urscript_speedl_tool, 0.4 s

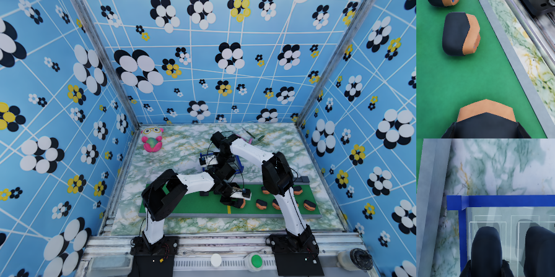R 32 834 465, -32 95 -7, -19 1 98, 24. L 142 841 288, 65 71 -27, -36 -1 -93, 52. Camera 893, -1 77 63, 100 1 0

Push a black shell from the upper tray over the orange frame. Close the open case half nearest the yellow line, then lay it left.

speedl(in_tool([0.023, -0.005, -0.080, 0.03, 0.11, 0.26]), a=5) # right
rq_move(225) # right
speedl(in_tool([0.043, 0.001, -0.068, 0.07, 0.01, -0.09]), a=5) # left
rq_move(151) # left
